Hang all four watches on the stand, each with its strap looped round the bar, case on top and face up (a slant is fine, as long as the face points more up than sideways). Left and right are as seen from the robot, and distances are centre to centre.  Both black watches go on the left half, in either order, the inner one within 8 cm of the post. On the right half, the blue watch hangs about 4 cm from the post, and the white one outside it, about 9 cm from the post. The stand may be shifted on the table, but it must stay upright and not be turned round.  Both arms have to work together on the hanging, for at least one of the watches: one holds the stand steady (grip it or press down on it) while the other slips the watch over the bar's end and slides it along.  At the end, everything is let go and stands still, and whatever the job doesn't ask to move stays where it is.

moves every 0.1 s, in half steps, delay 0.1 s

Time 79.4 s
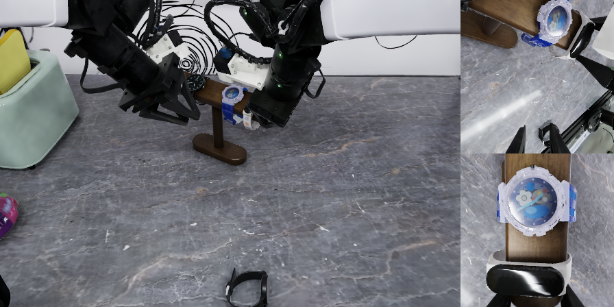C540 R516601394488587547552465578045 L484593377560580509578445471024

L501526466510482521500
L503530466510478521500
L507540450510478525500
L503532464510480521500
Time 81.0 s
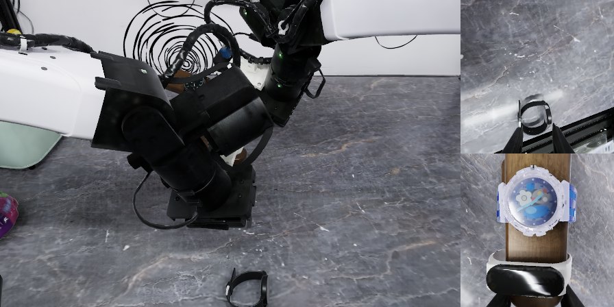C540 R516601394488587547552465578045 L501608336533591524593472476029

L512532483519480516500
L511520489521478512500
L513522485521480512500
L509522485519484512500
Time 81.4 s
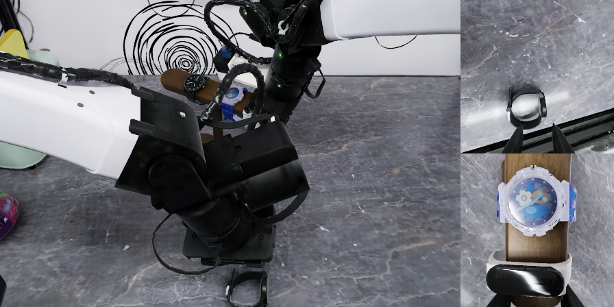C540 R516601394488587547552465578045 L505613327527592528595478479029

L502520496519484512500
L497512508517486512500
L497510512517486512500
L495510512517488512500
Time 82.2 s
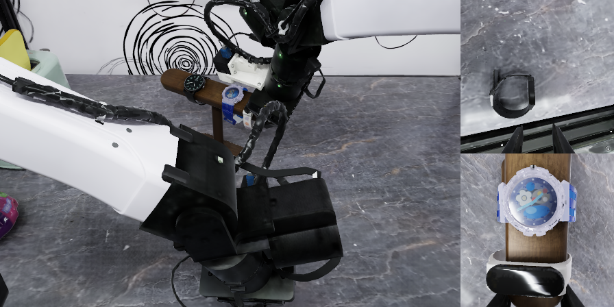C540 R516601394488587547552465578045 L509617320523592532597481483029

L495510512517492510500
L492508517515494509500
L490506521515494509500
L490504523515494509500
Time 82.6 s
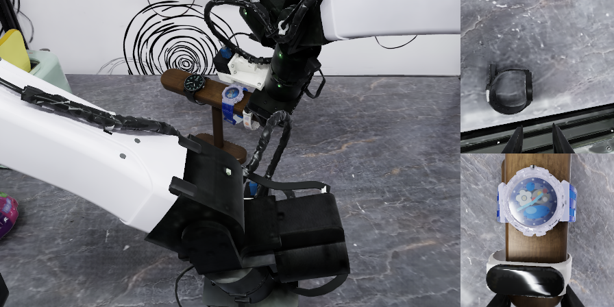C540 R516601394488587547552465578045 L509618318523592533597482483029

L490504523515494509500
L490504523515494509500
L492504521513496509500
L493502515512498505500
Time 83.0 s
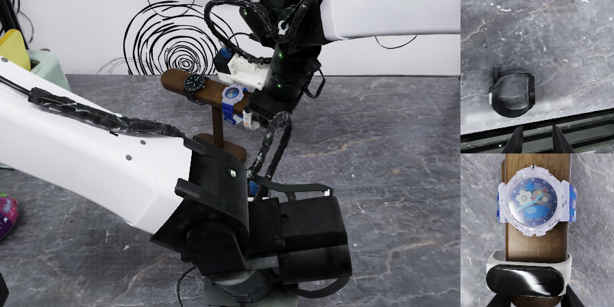C540 R516601394488587547552465578045 L509618319520591536598485484029

L495498510508498503500
L497498506
hold
hold
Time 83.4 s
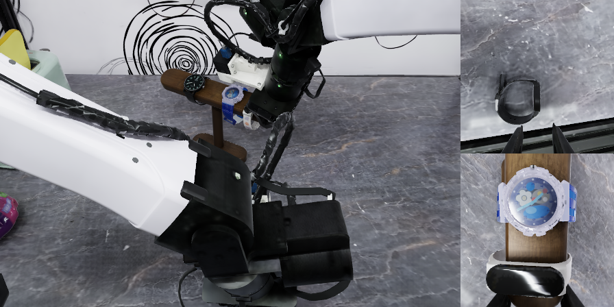C540 R516601394488587547552465578045 L508618321518590540598487485029

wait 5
L505520509
L507538517498500502500
L505540516
L502542518
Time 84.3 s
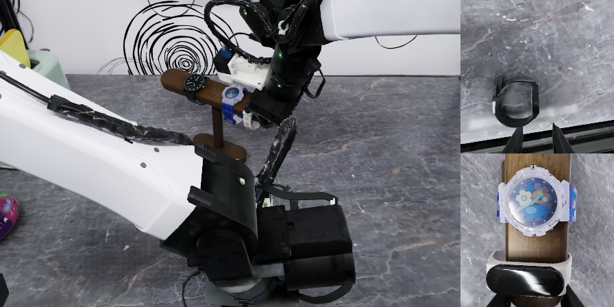C540 R516601394488587547551465578045 L509620322518590540598488485029

L498540518
L499540516
L497536512
L497532510
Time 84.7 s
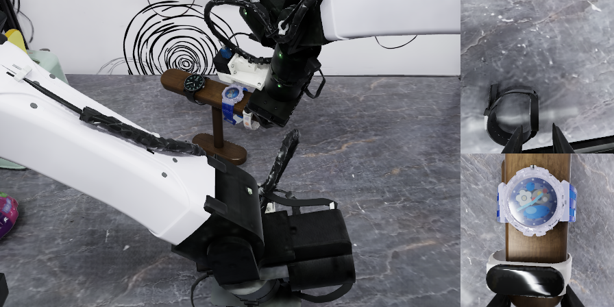C540 R516601394488587547551465578045 L510625324517590541598488485029

L497528508
L495530510
L493530509
L491532509
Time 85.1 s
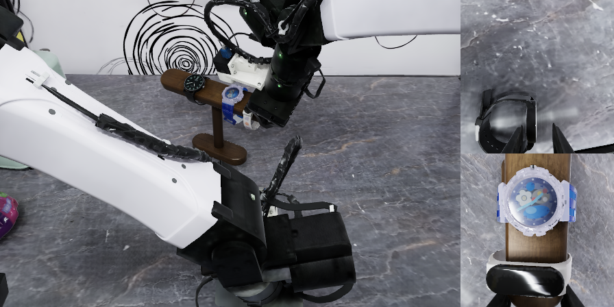C540 R516601394488587547551465578045 L511627325518590541598487485029

L491528507
L491522505
L490518503
L490516503498500504495
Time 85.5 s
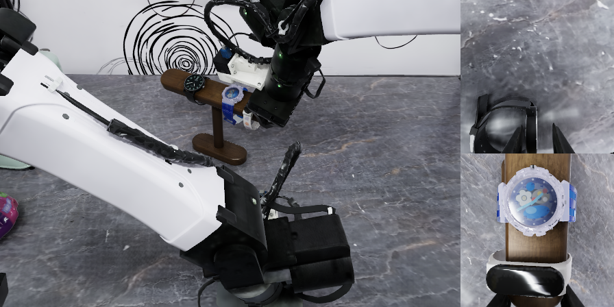C540 R516601394488587547551465578045 L511629326518590541598487485029

L488514503498500504495
L488514503498500504490
L490512501498500504490
L494508501498500502490
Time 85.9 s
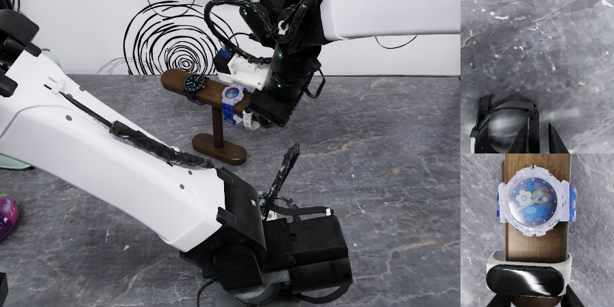C540 R516601394488587547551465578045 L510630326517590540598488485019

L498504500498500502492
L498502500498500500493
L500500500500500500495
L498500500500500500495
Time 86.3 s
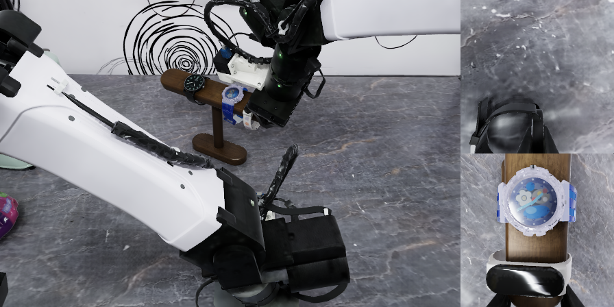C540 R516601394488587547551465578045 L510631327516590539598488485009

L498500500500500500495
L498500500500500500495
L498500500500500500505
hold
hold
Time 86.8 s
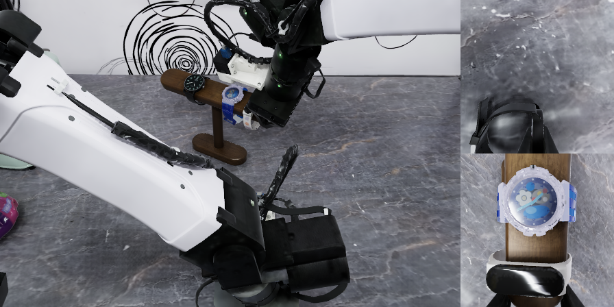C540 R516601394488587547551465578045 L510631327517590539598488485009

hold
L495478489
L490456479
L481436508497506490500
L476420540496510480500
L478420564496512476500
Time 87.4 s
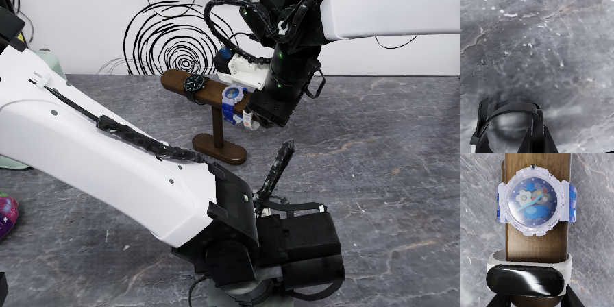C540 R516601394488587547551465578045 L507628327517591538598488484009

L485430579498512476500
L495444574498516478500
L502460544499516484500
L504456545500516482500
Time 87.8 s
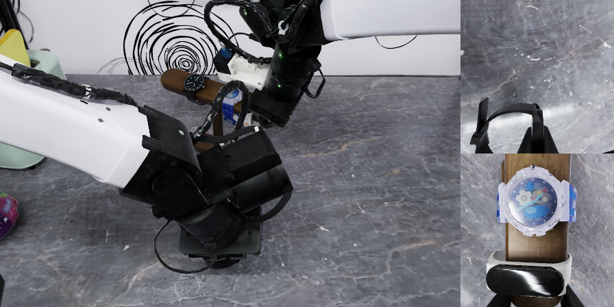C540 R516601394488587547551465578045 L500620340525590535597480485009

L501452550500516478500
L494444568500514476500
L499448554502512478500
L503446551504516476500
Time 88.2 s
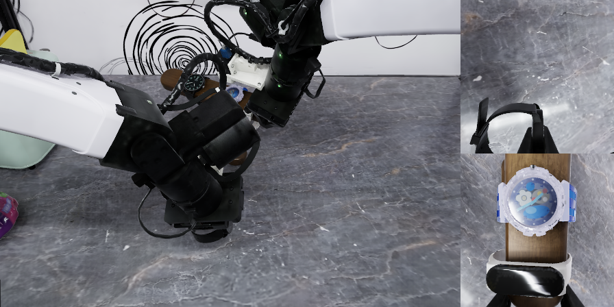C540 R516601394488587547551465578045 L496617349530590532595474483009

L499446552504518476500
L490442567504516474500
L497446552506514476500
L500442548506518474500
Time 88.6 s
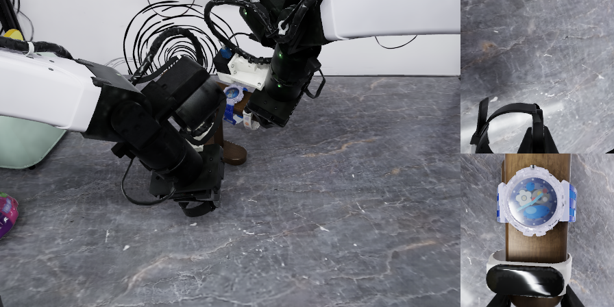C540 R516601394488587547551465578045 L491613358537588530593468481009

L497438552507518470500
L486430569509518467500
L499432556511516471500
L503426553513520469500
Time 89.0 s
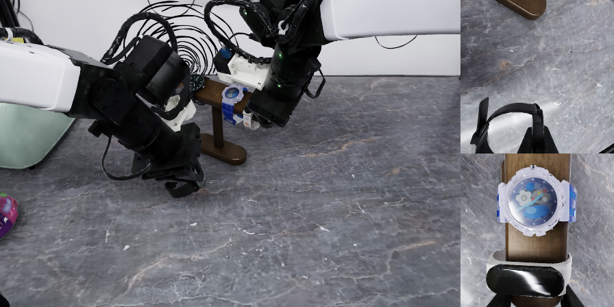C540 R516601394488587547551465578045 L484611367544586526590460481009

L503420558515520467500
L489414571515520463500
L495426558515516471500
L497432554513520471500
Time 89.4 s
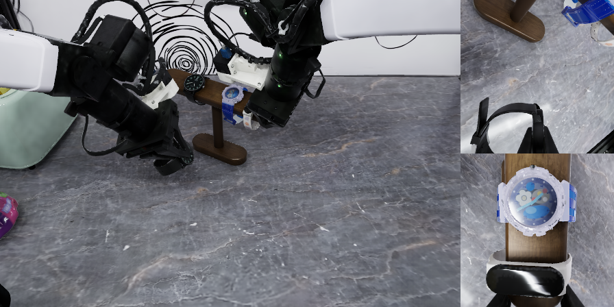C540 R516601394488587547551465578045 L479605375554580527584451477009

L495438554511522471500
L482436567511520469500
L489442553512516475500
L493440550513520473500
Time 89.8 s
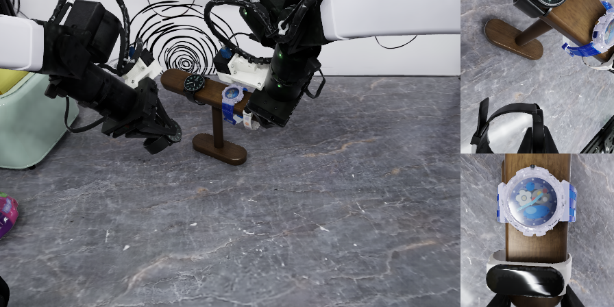C540 R516601394488587547551465578045 L473601384563574525578442475009

L493438554513520471500
L480434570513520469500
L487442555514516475500
L491442551514518473500
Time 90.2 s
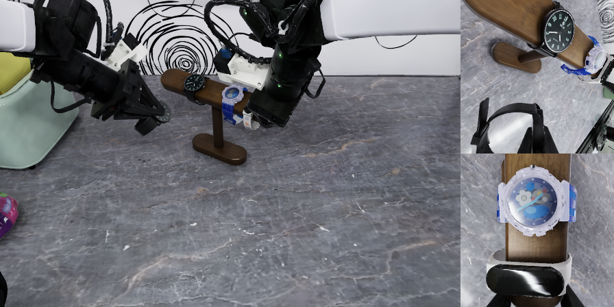C540 R516601394488587547551465578045 L468597394571567524571435471009

L491444553513520469500
L479442572513518465500
L483448557513514471500
L491452551515518469500
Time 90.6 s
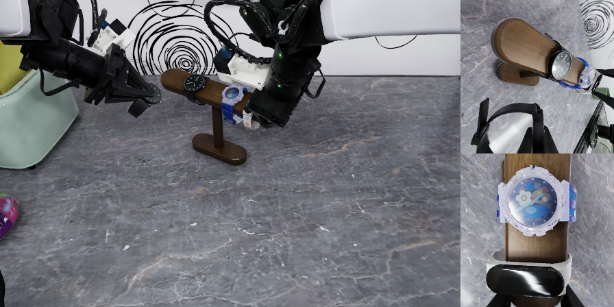C540 R516601394488587547551465578045 L462595404578558523562429468009

L495450556515520465500
L489452573516520461500
L487464573516518461500
L499470558515518463500
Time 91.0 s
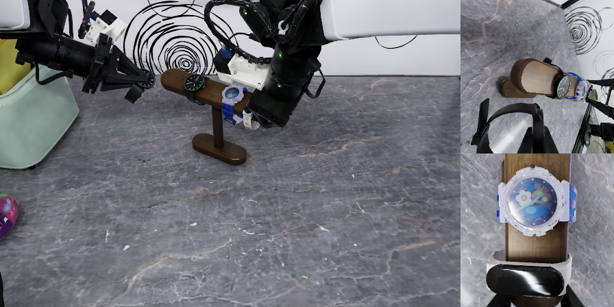C540 R516601394488587547551465578045 L458593414586547520552423463009

L510470545515518465500
L515468537515518469500
L511464533513514473500
L507466529512512477500
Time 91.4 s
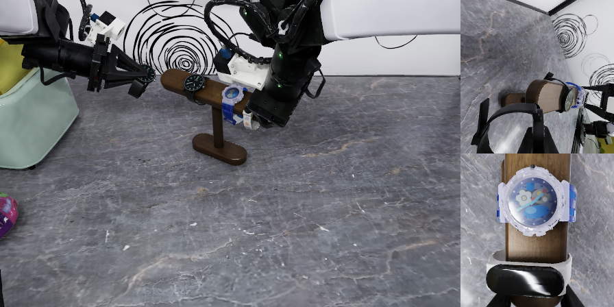C540 R516601394488587547551465578045 L458595422592537516540418459009

L508468523510510479500
L508470521510508481500
L508474519510508483500
L508474521510508483500
